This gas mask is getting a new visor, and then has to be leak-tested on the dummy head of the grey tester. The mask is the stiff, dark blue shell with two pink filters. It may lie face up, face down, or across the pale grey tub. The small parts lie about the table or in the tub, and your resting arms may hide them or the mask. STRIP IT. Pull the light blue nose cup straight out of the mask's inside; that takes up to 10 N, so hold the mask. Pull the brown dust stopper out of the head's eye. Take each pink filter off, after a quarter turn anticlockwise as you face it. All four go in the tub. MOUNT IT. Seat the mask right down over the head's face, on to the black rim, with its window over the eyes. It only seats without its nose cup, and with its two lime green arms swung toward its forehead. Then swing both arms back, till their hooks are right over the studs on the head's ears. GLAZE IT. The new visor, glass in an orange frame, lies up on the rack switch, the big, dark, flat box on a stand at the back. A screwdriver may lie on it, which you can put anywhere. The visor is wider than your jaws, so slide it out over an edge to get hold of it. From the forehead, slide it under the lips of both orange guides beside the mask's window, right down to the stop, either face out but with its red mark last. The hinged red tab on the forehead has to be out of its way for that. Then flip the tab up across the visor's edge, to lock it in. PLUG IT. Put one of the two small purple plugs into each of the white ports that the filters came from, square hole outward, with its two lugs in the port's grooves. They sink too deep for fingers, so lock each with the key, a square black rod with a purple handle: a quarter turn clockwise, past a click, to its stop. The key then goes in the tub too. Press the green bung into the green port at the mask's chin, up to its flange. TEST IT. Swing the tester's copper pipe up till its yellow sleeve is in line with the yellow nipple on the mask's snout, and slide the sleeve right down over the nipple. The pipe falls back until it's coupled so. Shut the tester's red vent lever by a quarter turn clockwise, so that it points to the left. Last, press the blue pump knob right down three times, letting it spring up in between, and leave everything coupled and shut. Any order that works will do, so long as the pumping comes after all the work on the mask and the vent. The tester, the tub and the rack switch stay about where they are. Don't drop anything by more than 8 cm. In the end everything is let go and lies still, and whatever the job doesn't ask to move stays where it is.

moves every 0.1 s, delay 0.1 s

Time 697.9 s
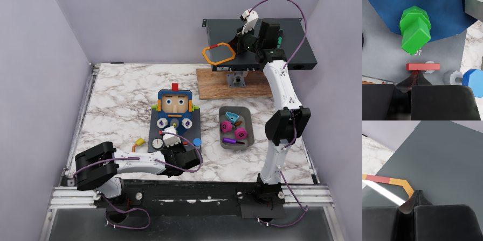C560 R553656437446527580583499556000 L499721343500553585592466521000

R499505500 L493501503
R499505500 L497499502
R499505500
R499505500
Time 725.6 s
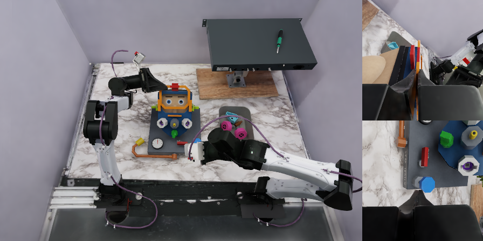C560 R516696329433566532494452587000 L482674392599487510498429429005

L501506496
L500506497
L500506497
L500506497
L501506497
L501506497
L501506497
L500506497
L500506497
L500506497
L501506497
L501506497498501501540
L500506497498501501540
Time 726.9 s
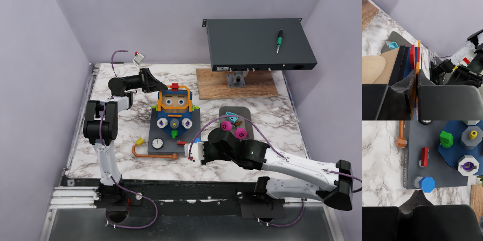C560 R516696329432566532494452587000 L482675392599487510498430429007

L500501501498501501534
L501492506
L500489511499500500500
L500485514500499499500
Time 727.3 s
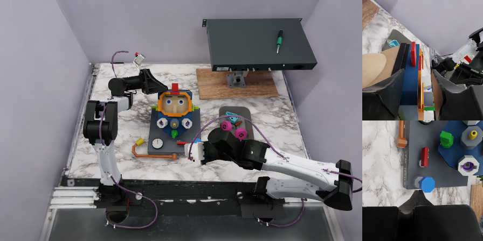C560 R516696329432566532494452587000 L482676392599489509499430428042

L500486513
L500485508
L500484504
L500485503
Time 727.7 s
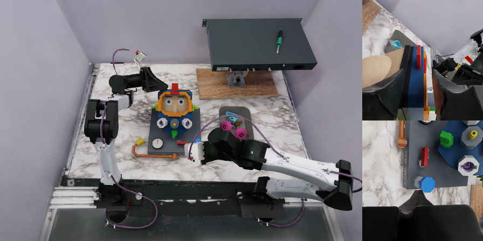C560 R516696329432566532494452587000 L483676394599489509499430429043

L500485503
L500485502
L500488502
L500491501
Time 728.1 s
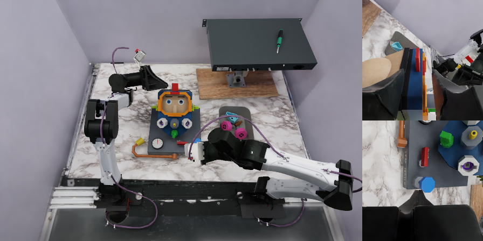C560 R516696329432566532494452587000 L483674395599489509499431428043

L500493500
L500494500
L500495500
L500495500
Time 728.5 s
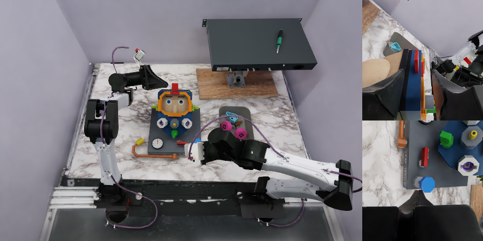C560 R516696329432566532494452587000 L483674395599489510499429429043

L500496499
L500496499
L500497498
L500497498
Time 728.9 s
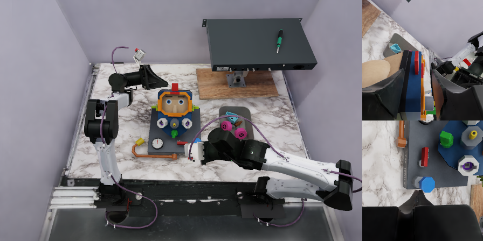C560 R516696329432566532494452587000 L483673396599488510499429429043

L500497498
hold
hold
hold
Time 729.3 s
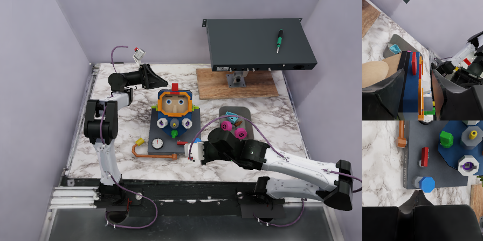C560 R516696329432566532494452587000 L483672395599488510499430429043

L500502500
L500502500
L500502500
L500502500
L500502500
L500502500
L506503498
L512504496
L518504495
L521502496
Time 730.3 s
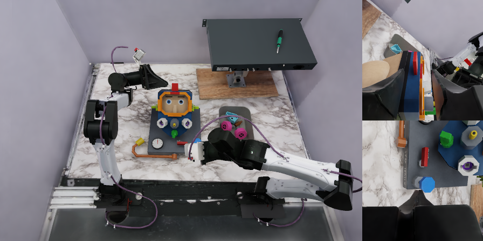C560 R516696329432566532494452587000 L483673395599488511500430429043

L525499495
L526499495
L518497494
L512495492
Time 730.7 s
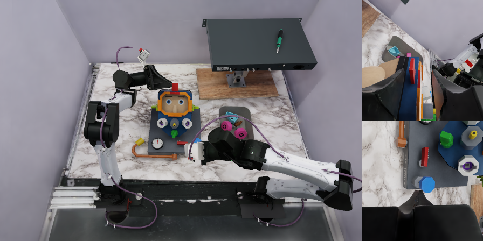C560 R516696329432566532494452587000 L488672394599488511499430428043

L507493489
L505492487
L506491486
L506491485
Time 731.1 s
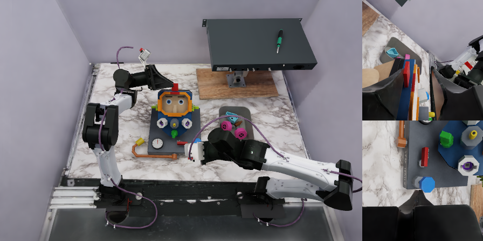C560 R516696329432566532494452587000 L489670393598488513501430429044

L506492486500503501500
L507494487501503501500
L507496490501504501500
L507499491501504500500
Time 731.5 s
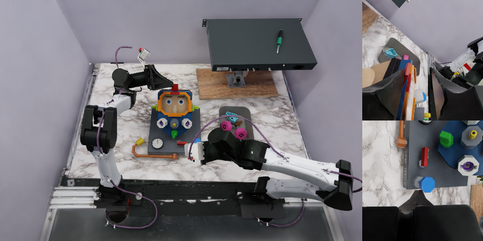C560 R516696329432566532494452587000 L489668391598488514502429430044

L507499491501504500500
L507499491501504500500
L507499491501504500500
L506500492501504500500
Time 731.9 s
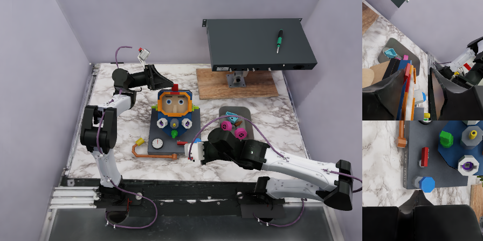C560 R516696329432566532494452587000 L489668391598488514501429429044

L505500493501503501500
L502501495
L500503497
L499503498
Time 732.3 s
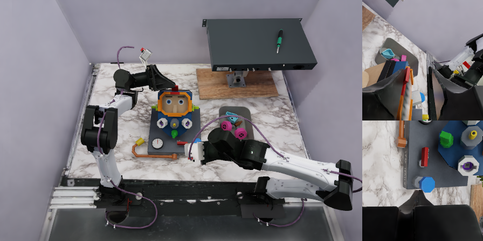C560 R516696329432566532494452587000 L491667390598487512499430428044

L499503499
L499503499
L499502500
L499503500
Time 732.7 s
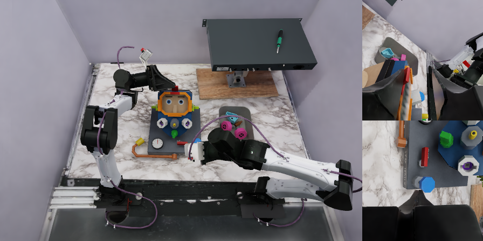C560 R516696329432566532494452587000 L491667389599488511499431428044

L499502501
L499502501
L499502501
L499502502
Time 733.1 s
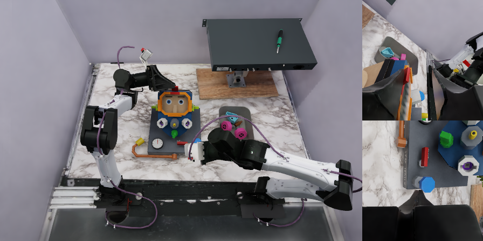C560 R516696329432566532494452587000 L491667389599488511499431428044

L499503498
L499503494
L499503494
L500503493
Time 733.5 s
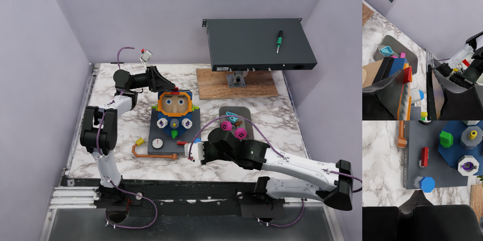C560 R516696329432566532494452587000 L491668388599489510500430429044

L500503494
L500503494
L501503494
L501505494
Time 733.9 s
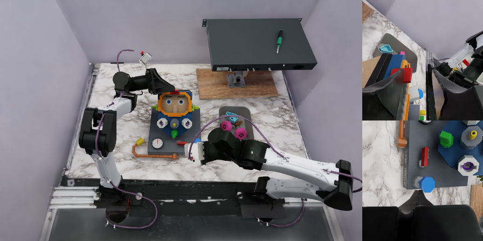C560 R516696329432566532494452587000 L490669386599489511500430429044

L501507493
L501507493
L502507494497502500500
L502507494496503501500
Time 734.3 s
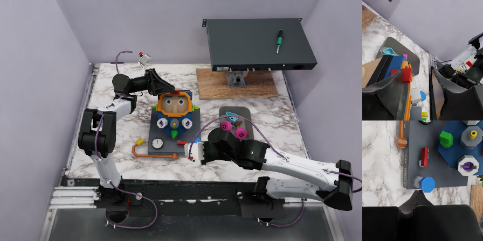C560 R516696329432566532494452587000 L490668386598487514501433426044

L502508494496503501500
L502508494495503501500
L502508494495503501500
L502508494495503501500
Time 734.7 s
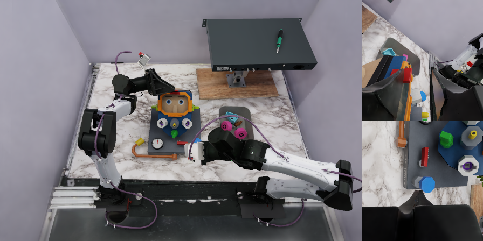C560 R516696329432566532494452587000 L490668386598486514501433426044

L502508494495504501500
L502508494495504501500
L502508494495504501500
L502508495495504501500
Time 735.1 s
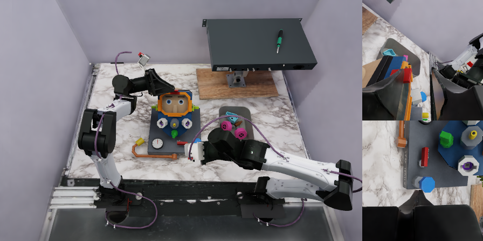C560 R516696329432566532494452587000 L490668386598486514501434425044

L502508495494504501500
L502508496494504502500
L502509496495503502500
L502509497495503502500
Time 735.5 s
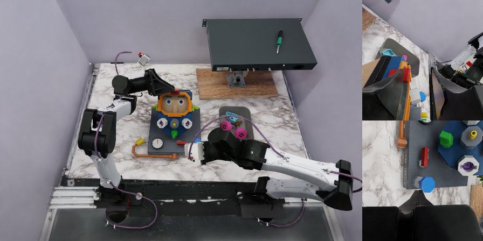C560 R516696329432566532494452587000 L490668385598486514501434425044

L502509497495503502500
L503510494495503502500
L504511492495503502500
L505512490495503502500
L505512490495504502500
L505513490495505503500
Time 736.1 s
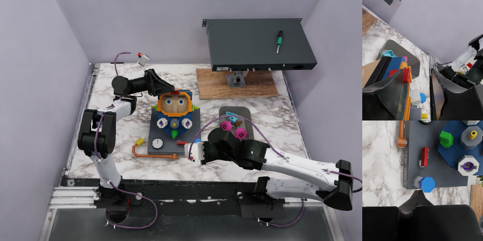C560 R516696329432566532494452587000 L490668385598485516502434425044

L505513490494505503500
L505513490494506503500
L505513490494506503500
L505513490494506503500
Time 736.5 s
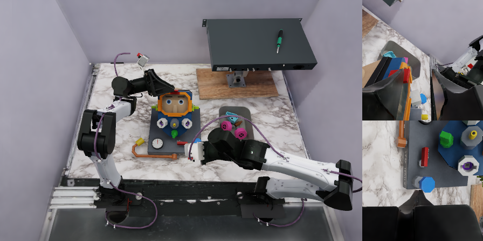C560 R516696329432566532494452587000 L490668385597484516502434424044

L505513490494506503500
L505513490493506503500
L505513491493506503500
L505513491493506503500
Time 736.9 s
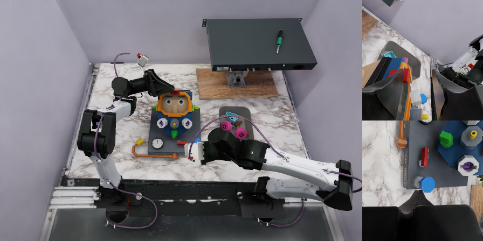C560 R516696329432566532494452587000 L490668385597484516502435424044

L505513491493506503500
L505513491493506503500
L505513491493506503500
L505515489493506503500
L506516488493506503500
L506516488493506504500
L506515488492506504500
L506515488492507504500
L506515488492507504500
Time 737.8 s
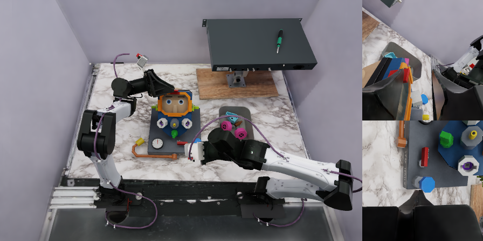C560 R516696329432566532494452587000 L489667385597483517502436423044

L506516489491507504500
L506516489491507504500
L506516489491507504500
L506516489491507504500
L506516489491507504500
L506516489491507504500
L506516489491507504500
L506516489491507504500
L506516489491507504500
L506517488491507504500
L506518487491507504500
L506518487491507504500
L506517488491507504500
L506517488491507504500
L506517488491507504500
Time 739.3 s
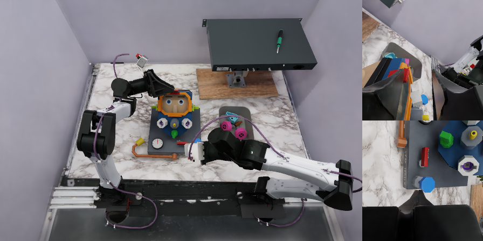C560 R516696329432566532494452587000 L489667385597483517503437423044

L506517488491507504500
L506517488491508504500
L506517488491508504500
L506517488491508504500
L506518488491508504500
L506519488490508504500
L506519488490508505500
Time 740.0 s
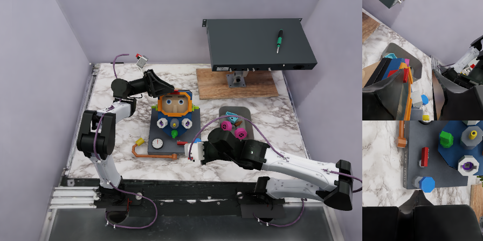C560 R516696329432566532494452587000 L489667384597482517503437422044

L506519488490508505500
L506519488490508505500
L500500500500500500500
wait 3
L502501500499498503500
L502501500499496505500
L503502500499493507500
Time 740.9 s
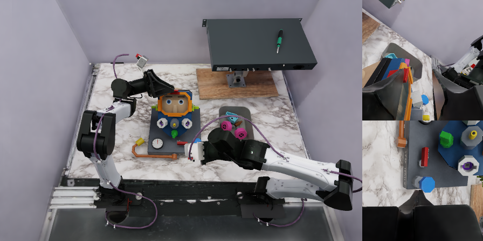C560 R516696329432566532494452587000 L489667384597483518503437423044

L503500504501491508500
L504501505502490509500
L504502506502490509500
L504503508502488510500
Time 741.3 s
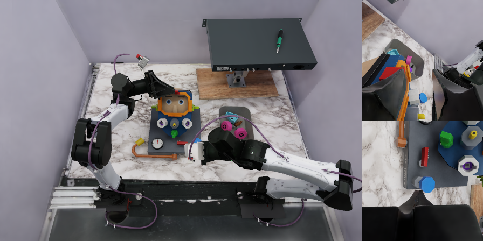C560 R516696329432566532494452587000 L490667382597490522511436424044

L503504510502488510500
L499500516505484510500
L495495521508481509500
L494493521510483507500
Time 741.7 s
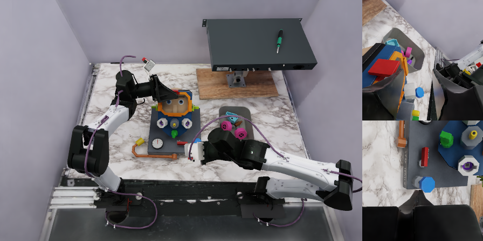C560 R516696329432566532494452587000 L493670378597501523517432429044

L494491520511485505500
L493491519512487503500
L494491517512488502500
L494492515512489502500
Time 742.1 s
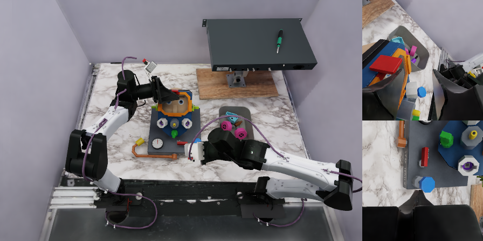C560 R516696329432566532494452587000 L494672378596505527523432430044

L494493514511490501500
L494491516512490501500
L493488517512490501500
L494485518513490501500
